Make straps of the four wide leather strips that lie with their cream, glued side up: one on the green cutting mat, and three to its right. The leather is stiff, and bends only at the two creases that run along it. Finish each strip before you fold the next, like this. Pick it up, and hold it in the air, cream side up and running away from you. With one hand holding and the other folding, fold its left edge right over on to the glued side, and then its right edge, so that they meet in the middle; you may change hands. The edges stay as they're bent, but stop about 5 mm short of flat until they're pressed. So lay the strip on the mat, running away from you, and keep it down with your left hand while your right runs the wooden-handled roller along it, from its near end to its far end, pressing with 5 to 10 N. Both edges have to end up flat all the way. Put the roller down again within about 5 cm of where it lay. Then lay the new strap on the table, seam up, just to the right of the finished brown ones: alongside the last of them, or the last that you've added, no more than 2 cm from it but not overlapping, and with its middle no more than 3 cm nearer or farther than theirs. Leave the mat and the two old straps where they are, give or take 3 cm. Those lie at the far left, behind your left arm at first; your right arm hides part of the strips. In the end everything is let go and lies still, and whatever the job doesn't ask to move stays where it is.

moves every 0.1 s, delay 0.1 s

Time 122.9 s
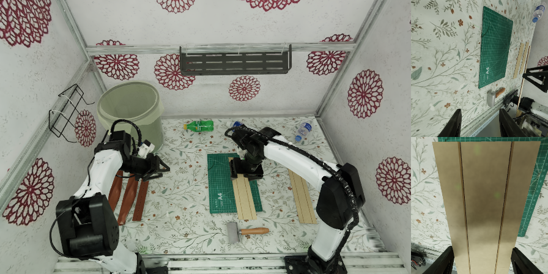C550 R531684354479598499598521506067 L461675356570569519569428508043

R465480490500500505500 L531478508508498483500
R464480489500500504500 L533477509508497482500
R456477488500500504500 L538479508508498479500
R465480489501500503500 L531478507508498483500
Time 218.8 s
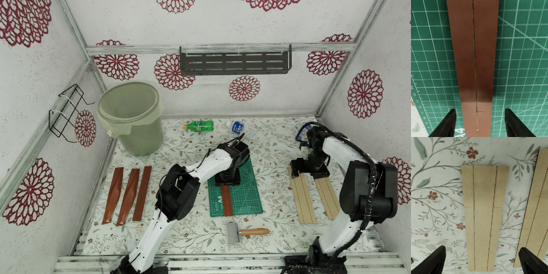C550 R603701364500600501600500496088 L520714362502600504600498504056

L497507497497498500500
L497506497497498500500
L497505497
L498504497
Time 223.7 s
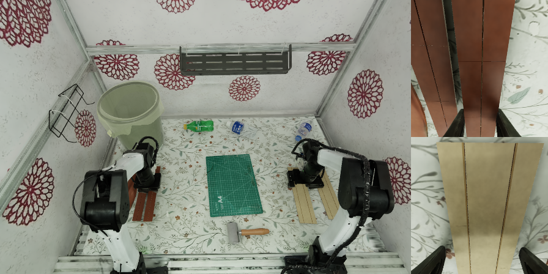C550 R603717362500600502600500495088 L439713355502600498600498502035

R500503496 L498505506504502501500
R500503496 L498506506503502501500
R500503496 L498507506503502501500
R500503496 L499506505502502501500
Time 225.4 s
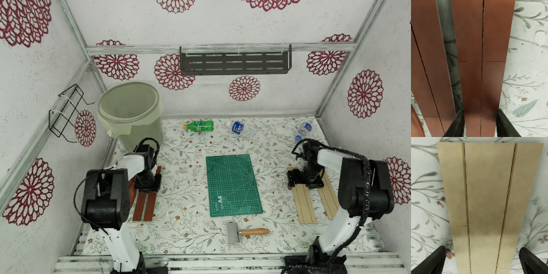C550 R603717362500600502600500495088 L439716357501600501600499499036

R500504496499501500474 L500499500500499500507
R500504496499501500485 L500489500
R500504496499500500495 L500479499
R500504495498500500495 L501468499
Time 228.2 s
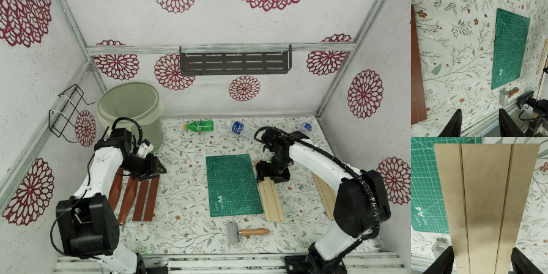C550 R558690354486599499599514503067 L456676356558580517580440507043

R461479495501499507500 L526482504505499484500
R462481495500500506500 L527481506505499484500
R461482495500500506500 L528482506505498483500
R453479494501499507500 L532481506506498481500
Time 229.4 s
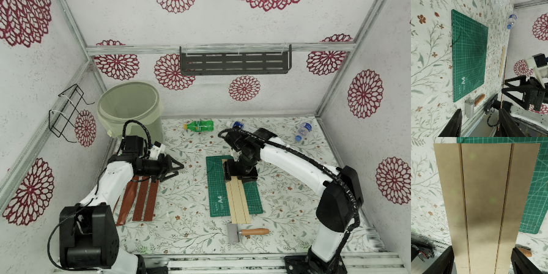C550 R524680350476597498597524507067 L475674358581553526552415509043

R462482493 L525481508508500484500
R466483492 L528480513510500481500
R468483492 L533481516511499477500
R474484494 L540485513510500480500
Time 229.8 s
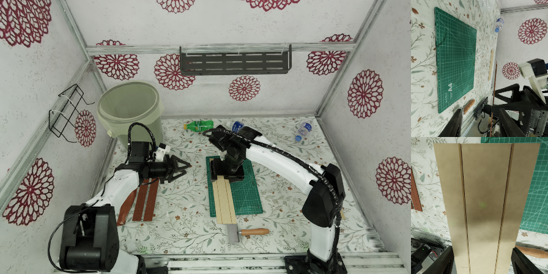C550 R512678349475597498596525507067 L482675360586541530540409509043

R483488494 L540485512509501485500
R494490494 L530481512509501490500
R497490497 L523485511508500494500
R496490499 L519491508505499496500
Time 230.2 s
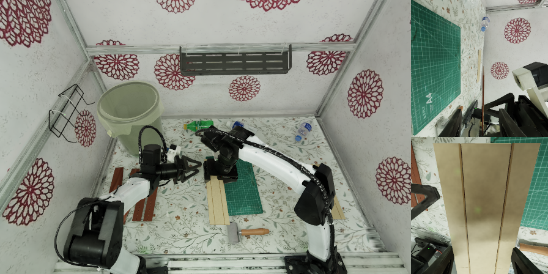C550 R507677348475597496597525507068 L493674362591528531528404505043

R495489500503499502500 L519497506503500497500
R496490500503499502500 L517499504503500498500
R497493499 L514499504503500498500
R499496498 L512498503503500498500
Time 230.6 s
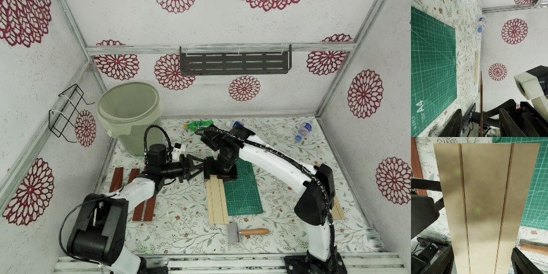C550 R507675348474597498596526507068 L498674363591526532527404504043

R499496499 L512498502503500498500
R500496500 L513499502
R500496500 L513499501
R500496500 L510498501
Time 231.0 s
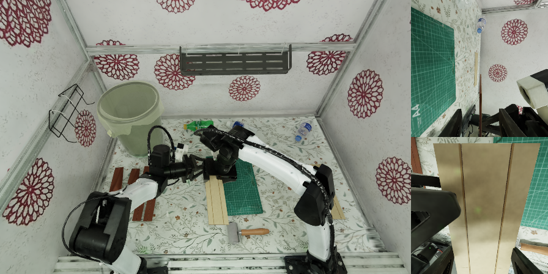C550 R506675348475597498596526507067 L500675363591526533526404504043

R500496500 L507497501
R500496500 L505496501
R500496500 L504497501
R500497500 L505497500502502499500
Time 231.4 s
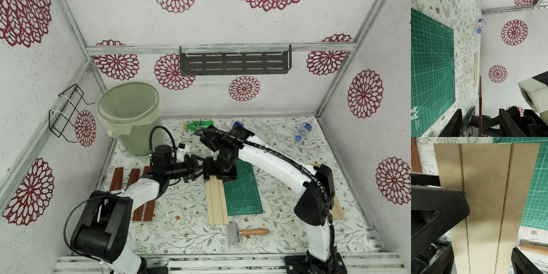C550 R506675348475597498596526507067 L501675364591526534526404503043

R500497500 L505497500502502499500
L504497500
L503496500
L502496500
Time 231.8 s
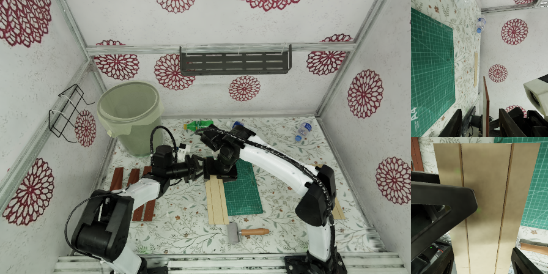C550 R507674348474596499596526507067 L502675364591525533526403502043

L501496500
L501497500
L501498500
L501498500
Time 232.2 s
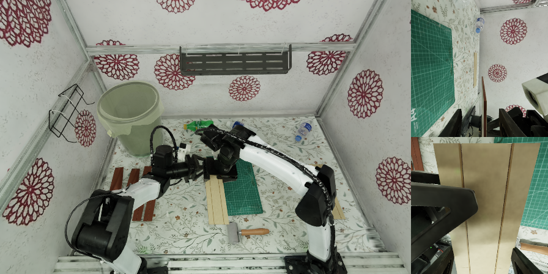C550 R507674348474596499596526507067 L502675364591525533526403502043

L501498500
L500498501
hold
hold
hold
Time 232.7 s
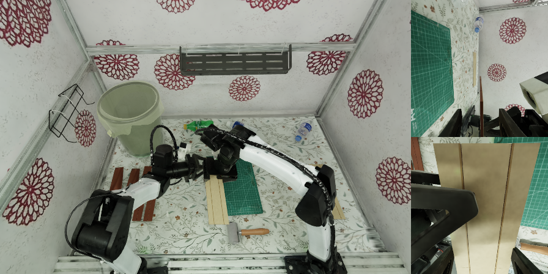C550 R506674348474596499596526507067 L503674364591524533525403501043

hold
hold
L500501500500500500460
L500501500500500500460
L500501500500500500481
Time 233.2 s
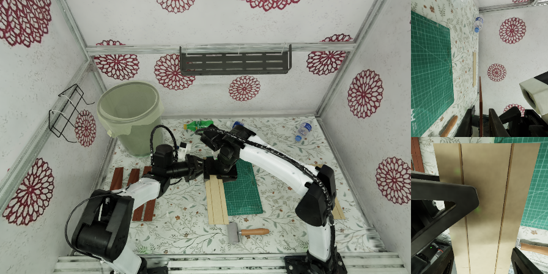C550 R506674348474596499596526508067 L503674364591524533525403501011

hold
hold
hold
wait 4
R500501500499500500527
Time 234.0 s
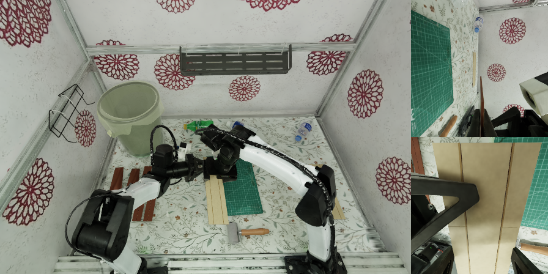C550 R506674348474596499596526508067 L503674364591524533525403502002

R500501500499500500527
R500501500499500500517
hold
hold
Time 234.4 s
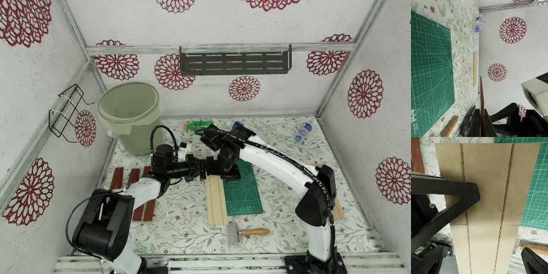C550 R506674348474596499596526508094 L503674364591524532526403501002

hold
R501495500500501503500 L499498499
R503489500500501506500 L500498499499500498499
R504487499500503514500 L500498499499500497499
R507486500501504521500 L500499499500500495499
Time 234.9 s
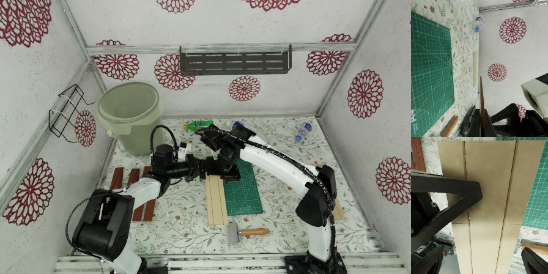C550 R506674347471596498596529507094 L503674364592524532525403500002

R506488502502505526500 L500501499499500494499
R498489505503505530500 L500501500500500494499
R491491507504504531500 L500501501500500494499
R488493507504504532500 L500500501500500494499
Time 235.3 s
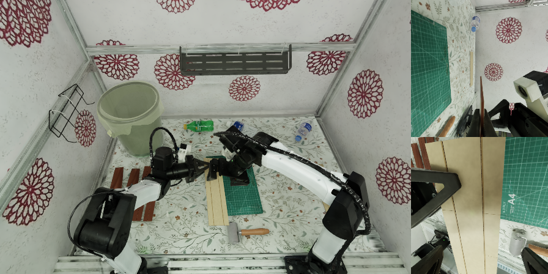C550 R512673345453588500588547501094 L503674363593519532520402501002

R487491508505504533500 L499500501500500494499
R488488508505504533500 L499500501500500494499
R488485509506504534500 L499500501501500494499
R488485510507504534500 L498500502501500494499
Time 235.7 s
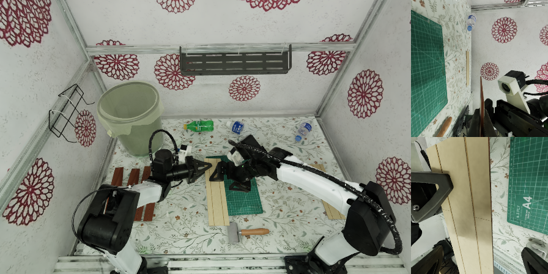C550 R512676345432573504573568496094 L504675363594514532515401501002

R488485509507503534500 L498500502501499494499
R488483508507503535500 L497499502501499494499
R488481509508503535500 L497499502501499494499
R489478508509503536500 L497499502501499493499
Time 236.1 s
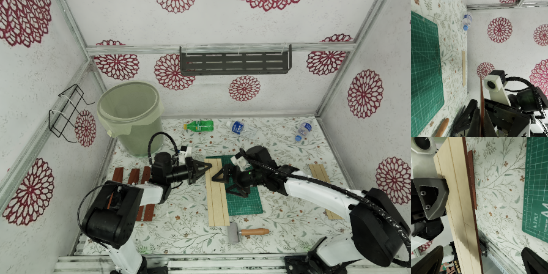C550 R512679345416553509553585493094 L504675363594509532510400500002

R490475508510504536500 L497500502500499493499
R491475508510504536500 L497500502500499494499
R493478507509504535500 L497498502501499494499
R496478506510504535500 L497498502501499494499
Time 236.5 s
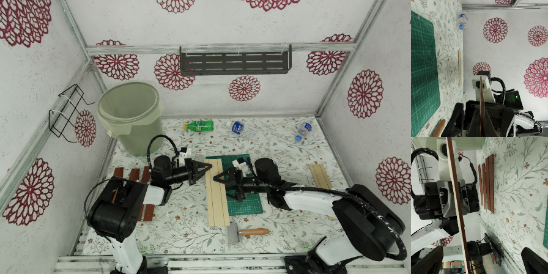C550 R510681346405528515527596492094 L504675363595504532504400500002

R498472505510503528500 L497499502501499495499
R499468502511502521500 L497500502500499497499
R501467501511501515500 L497499502
R502476500508501510500 L497500502
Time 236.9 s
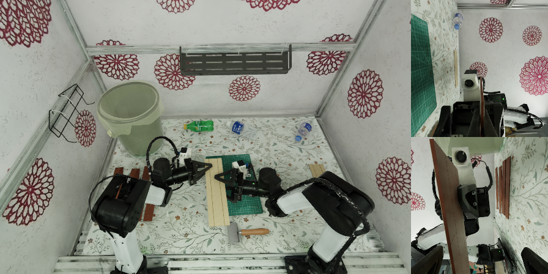C550 R509679348402507519506600495094 L504675363595499531500400499002

R502488499505501506500 L496502502
R503494499503501503500 L497502502
R502497499 L498503502
L500503501
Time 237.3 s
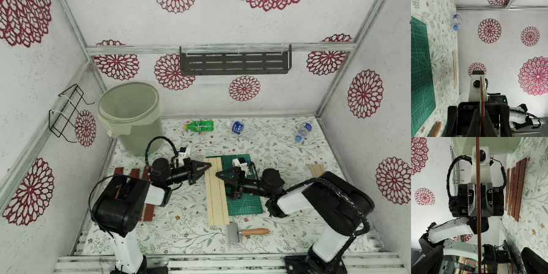C550 R509675347402500519500600500094 L503674363595498532499400499002

L500502501
hold
hold
hold
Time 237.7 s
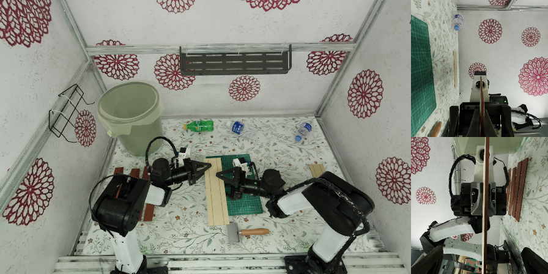C550 R509674347402499519499600501094 L503675364595499532499400500002

hold
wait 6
R500501500500500500460
R500501500500500500460
R500501500500500500460
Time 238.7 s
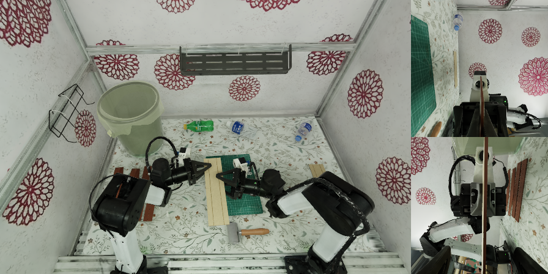C550 R509674347402499519500600501055 L503675364595499532499400500002

R500501500500500500460
R500501500500500500460
R500501500500500500474
R500500500500500500492
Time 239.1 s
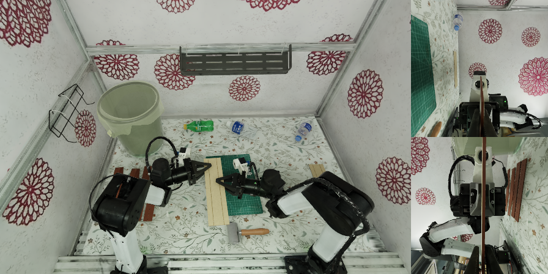C550 R509675347402500519500600501006 L503675364595499532499400500002

hold
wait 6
L492499505500498500522
L485499510500495500522
L473501510500495500516
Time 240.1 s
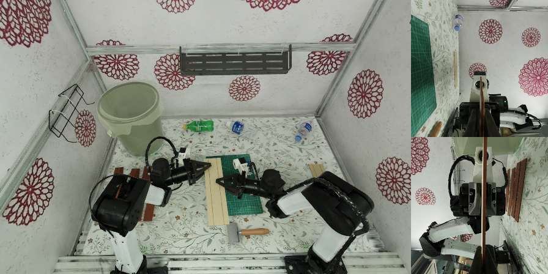C550 R509675347402500519500600501002 L502675365594499534499400500023

L467503507500496500500
L475514502
L488524496
L499523493
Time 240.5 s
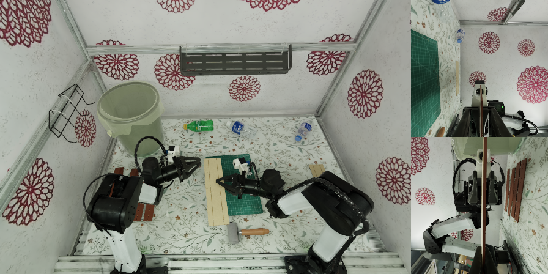C550 R509675347402500519500600501002 L492678369591499541499400500023

L507516493501503500500
L513505494503502500500
L515497495504502500500
L517493496
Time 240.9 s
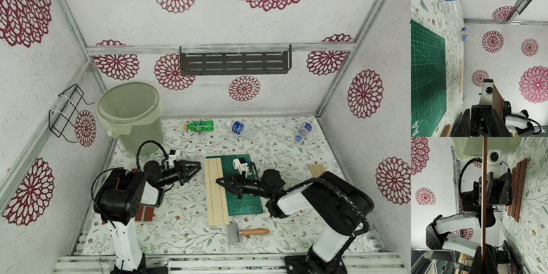C550 R509675347402500519500600501002 L493682368592500538499400501023

L511488499
L507483500
L504479501
L505478501
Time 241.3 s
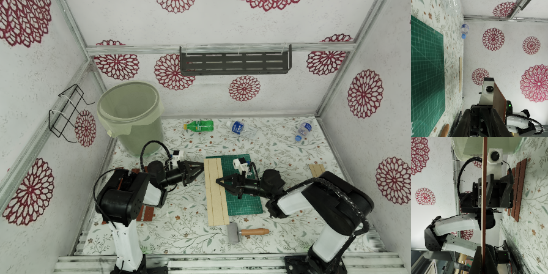C550 R509675347402500519500600500002 L496681367593500538499400502023

L505484500
L505490500
L504490500
L504490500
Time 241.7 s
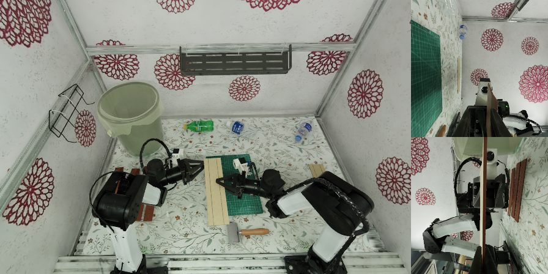C550 R509675347402500519500600501002 L497679367592500538499400502023

L504490499
L504490499
L503490499
L502491499
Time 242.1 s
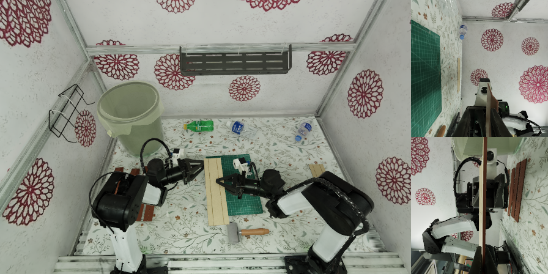C550 R509675347402500519500600501002 L497679367592500538499400502023

L501494500
L501496500
hold
hold
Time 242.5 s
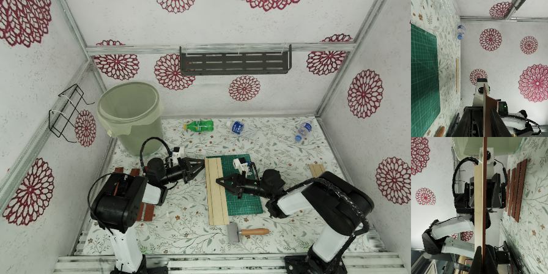C550 R509675347402500519500600501002 L497677368592499538499400500023

L503501498
L507503496500502500500
L510503494500503500500
L510503493500504500500
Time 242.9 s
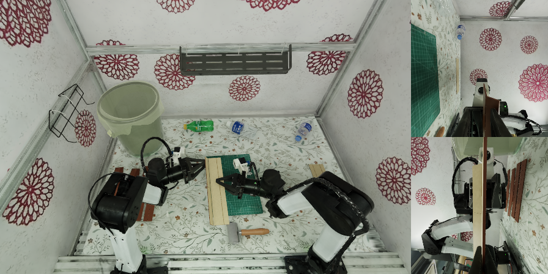C550 R509675348402500520500600501002 L499677367593499537499400500023

L508504494
L508503494500503500500
L509503493499504500500
L509504493499504500500
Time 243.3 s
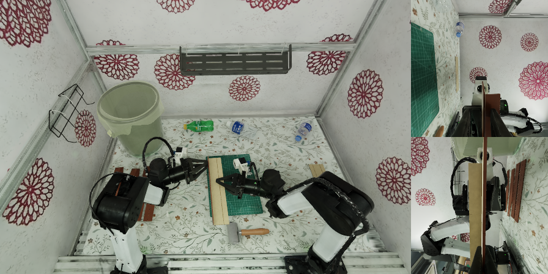C550 R509675348402500520500600500002 L500676366593499536499400499023

L509504492499504500500
R500498500 L509505492498504500500
R500497500 L507506493498503500500
R500497500 L504507495498502500500
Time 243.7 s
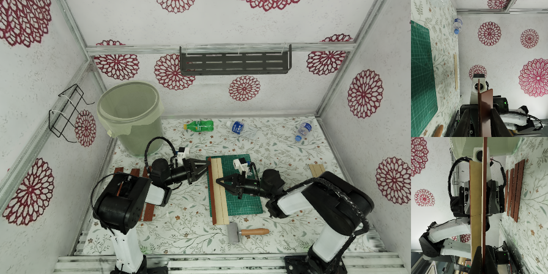C550 R509675348402501520501600500002 L503676365594498534499400497023

R500497500 L502507496497502500500
R500497500 L500508497497501501500
R500497500 L499508498497501501500
R500497500 L499508498497501501500
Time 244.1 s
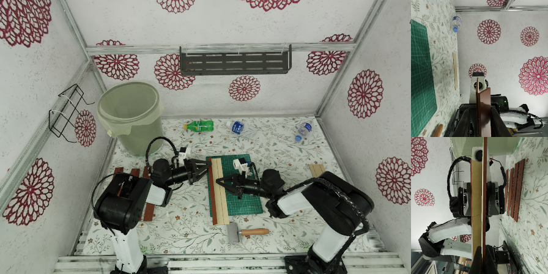C550 R509675348402501520501600500002 L504675364594498533499400497023

R500498500 L499508498497501501500
R500498500 L499508498497500501500
R500498500 L499508499497500501500
R500498500 L499507499497500501500
R500498500 L499507499497500500500
R500498500 L500507499497500500500
R500498501 L500507499497500500500
R500498501 L500507499497500500500
